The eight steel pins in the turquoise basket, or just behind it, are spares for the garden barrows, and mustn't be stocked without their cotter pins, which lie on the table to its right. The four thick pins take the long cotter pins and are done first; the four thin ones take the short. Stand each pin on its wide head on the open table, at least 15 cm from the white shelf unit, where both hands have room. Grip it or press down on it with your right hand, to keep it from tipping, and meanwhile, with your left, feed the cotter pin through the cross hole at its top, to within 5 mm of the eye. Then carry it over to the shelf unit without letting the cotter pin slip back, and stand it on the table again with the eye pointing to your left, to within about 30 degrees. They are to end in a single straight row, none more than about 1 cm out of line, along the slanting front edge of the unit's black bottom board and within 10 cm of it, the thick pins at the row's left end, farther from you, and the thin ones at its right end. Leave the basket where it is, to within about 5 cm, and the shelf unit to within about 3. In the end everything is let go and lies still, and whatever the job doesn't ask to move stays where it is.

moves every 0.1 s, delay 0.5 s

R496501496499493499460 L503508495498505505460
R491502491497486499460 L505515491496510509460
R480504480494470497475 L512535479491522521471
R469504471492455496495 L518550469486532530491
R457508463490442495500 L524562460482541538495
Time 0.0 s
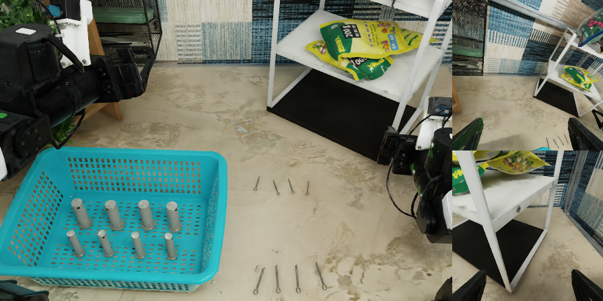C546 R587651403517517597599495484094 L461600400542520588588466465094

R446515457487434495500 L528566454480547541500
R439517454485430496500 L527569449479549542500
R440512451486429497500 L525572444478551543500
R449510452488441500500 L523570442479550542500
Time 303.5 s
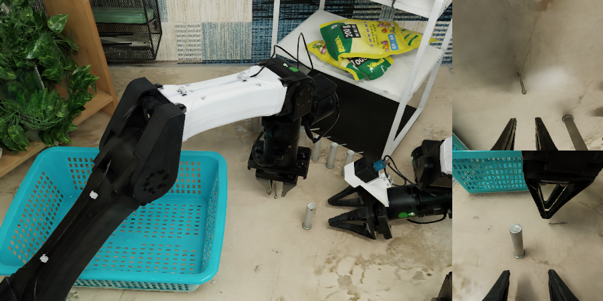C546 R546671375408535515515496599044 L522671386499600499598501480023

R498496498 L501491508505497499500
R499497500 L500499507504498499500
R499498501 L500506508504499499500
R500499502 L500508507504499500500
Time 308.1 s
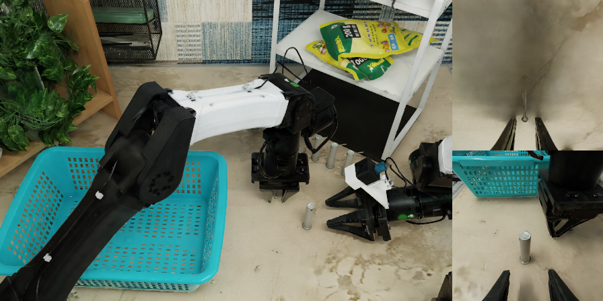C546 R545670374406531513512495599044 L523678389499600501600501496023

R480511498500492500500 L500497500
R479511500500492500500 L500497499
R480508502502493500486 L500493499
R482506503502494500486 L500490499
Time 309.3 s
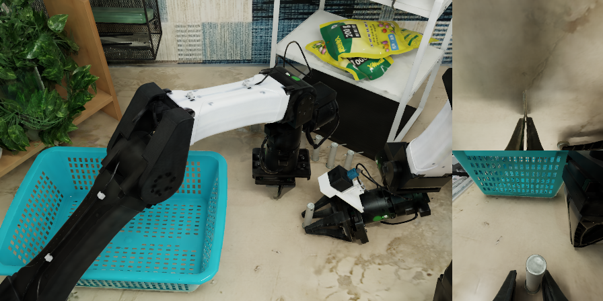C546 R534675373405532499498496600030 L523674389499600501600502496005

R499500501500500500470 L503489493501498496496
R500500500500500500470 L507485488502497491496
R500500500500500500488 L516473474504494479496
R500500500500500500488 L532452465509491466496
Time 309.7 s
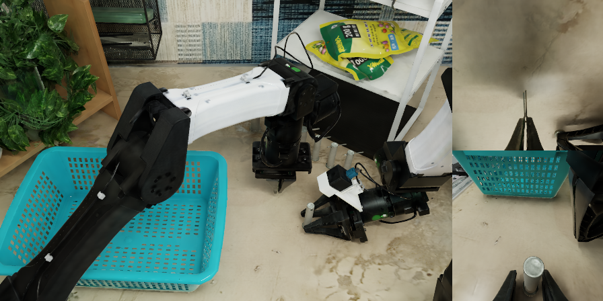C546 R534675373405532499497495600030 L523671389498600501600502496005

R500500500500500500488 L549435459514489454496
L564428460516487446496
R500501500 L566446462515486443496
R500502500 L563466464513486444496
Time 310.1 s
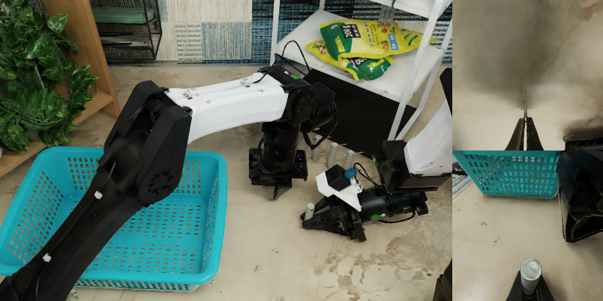C546 R534675373405532499497495600013 L520675386496600498600504498005

R500502500 L555484475510487451496
R500503500 L552488485509489455496
R500503500 L546477504509491462496
R500503500 L537470515508493470496
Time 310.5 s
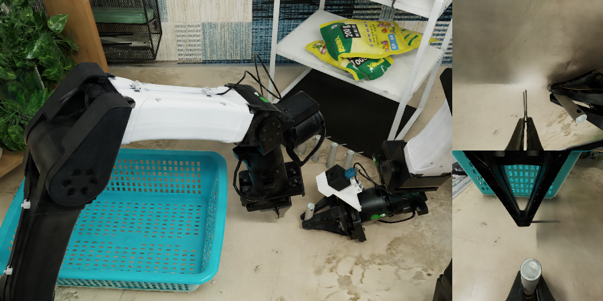C546 R534675373405532499498495600013 L525663367532594508594467506005

R500503500 L529468518507495478496
R501503500 L520476515505497485496
R501503500 L512485509503499490496
R501503499 L508488506502499493496
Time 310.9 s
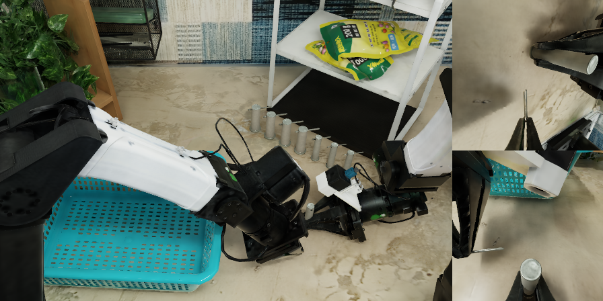C546 R534675373405531499498495600013 L530670356555582514582443512005

R501503499 L508488504502499493496
R501503499 L508489502502500494496
R501503499 L507489502501500494496
R501503499 L506490502501500494496
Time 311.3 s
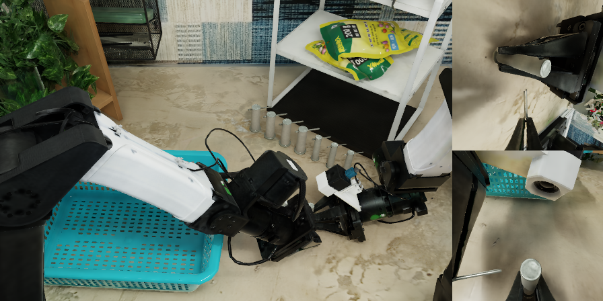C546 R533675373405530499498495600013 L537665358567571519570430512005

R501503499 L506491501501500495496
R501503499 L504493500501500496496
R501502499 L503494500
R501502499 L501496501
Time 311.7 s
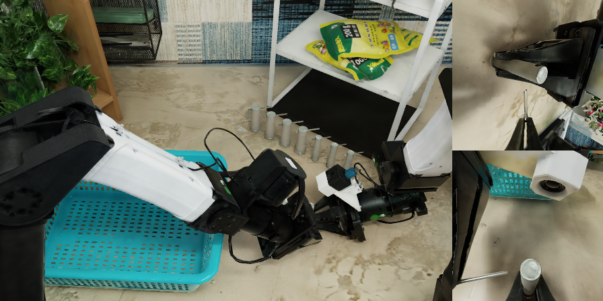C546 R533675373405530499498495600013 L537665359568570520569429512005

R501503499 L501497500
R501502499 L500497500
R501502499 L500497499
L500497500
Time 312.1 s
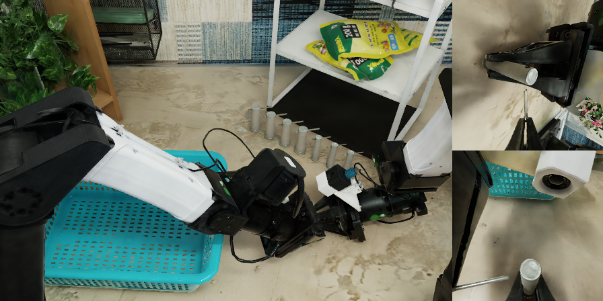C546 R533675373405530499498495600013 L538664360571567521566426512005

L500497499
L500498500
L500498500
L500498500
L500498500
L500498500
L500498500
L500498500
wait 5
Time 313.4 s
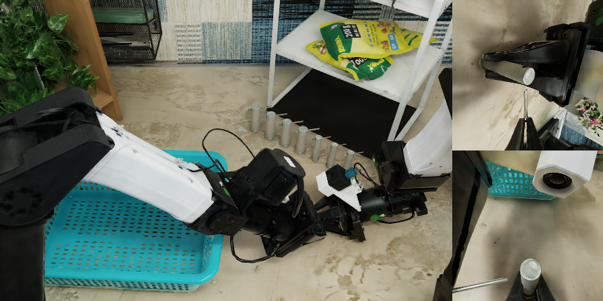C546 R533675373405530499498495600013 L539663360572567521566426512005

L498500503496496499496
L497500505492492498496
L498500505492492498496
L498500505499497500496
L499499503505504502496
L500499503510508503496
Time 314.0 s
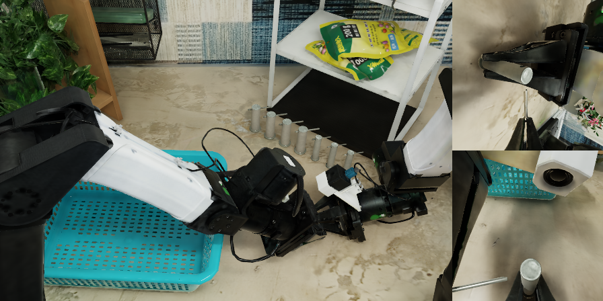C546 R533675373405530499498495600013 L538663360572566521566425512005

L500499504513510504496
L500498503507505502496
L500499503499498499496
L500499503493492497496
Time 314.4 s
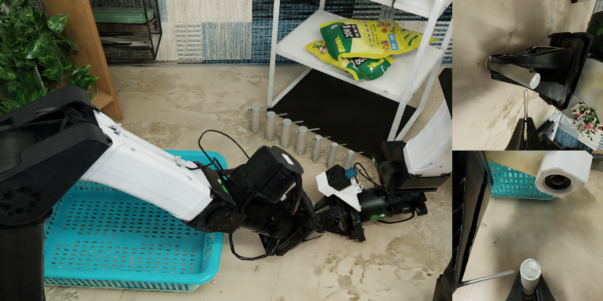C546 R533675373405530499498495600013 L538663361571567522564426519005

L500499503488488496496
L500499503495495498496
L500498504503502500496
L500498504509507502496
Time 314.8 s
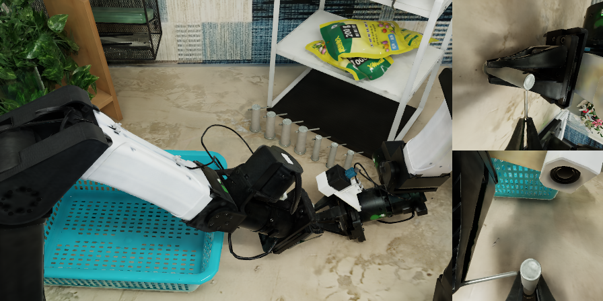C546 R533675373405530499498495600013 L537663361571567522567426509005

L501498503513510504496
L501498503507504502496
L501498504500498499496
L501498503498496498496
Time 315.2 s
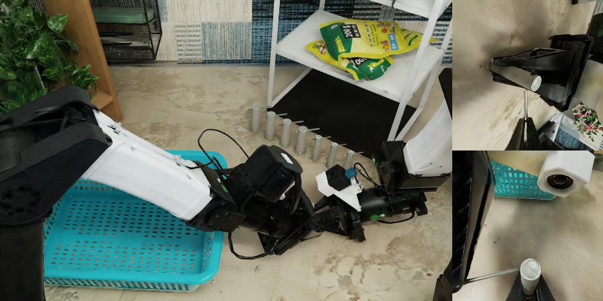C546 R533675373405530499498495600013 L537663362570567522565426518005

L501498503498497498496
L501498503
L501498503
L501498504
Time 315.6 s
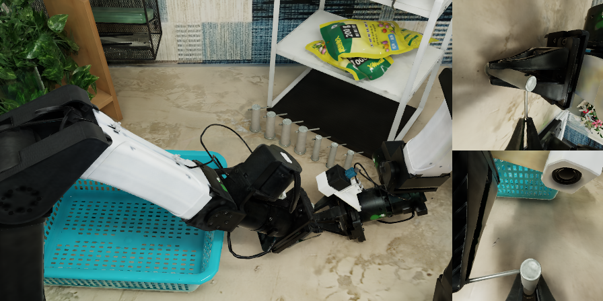C546 R533675373405530499498495600013 L537663362571567522567426510005

L501498504
L501498504
L501498503
L501498503
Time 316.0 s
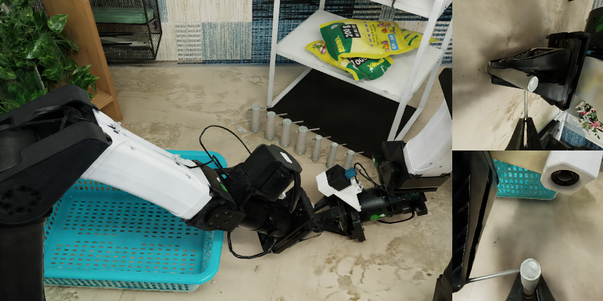C546 R533675373405530499498495600013 L537663362571567522566426513005

L501498503
L501498503
L501498503
L501498503
